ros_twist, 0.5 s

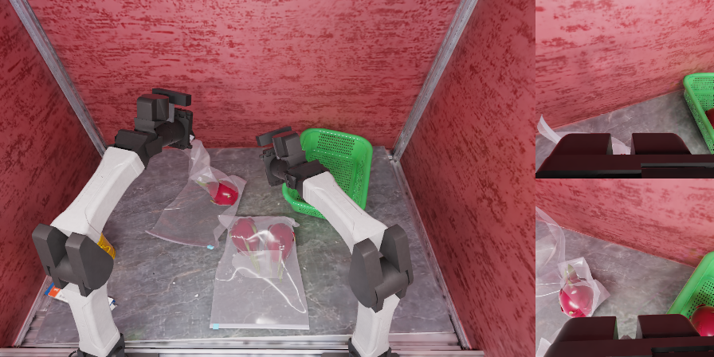R 466 -80 192, 72 35 -60, 44 -90 0, 0. L 529 149 283, 83 -29 -47, -33 -94 1, 0. Camera -119 -61 886, 64 -1 -77, 0 -100 1

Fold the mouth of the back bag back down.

right_twist: {linear: {x: 0.000, y: 0.000, z: 0.000}, angular: {x: 0.00, y: 0.00, z: 0.00}}
right_gripper: {position: 0.000}
left_twist: {linear: {x: -0.104, y: 0.032, z: -0.048}, angular: {x: 0.07, y: 0.19, z: 0.00}}
left_gripper: {position: 0.000}
